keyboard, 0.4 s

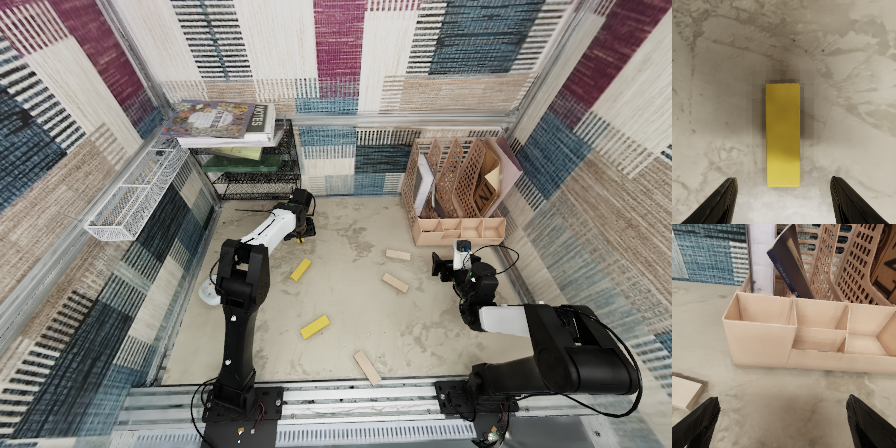R 371 701 433, 1 29 96, 100 -10 2, 92. L -148 746 561, -10 91 41, 98 1 22, 69. Camera 797, -1 78 63, 100 1 0

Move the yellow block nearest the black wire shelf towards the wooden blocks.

R> a12 f2 s7 k6 q4 l2 x34 L> a4 f26 w13 q1 x1
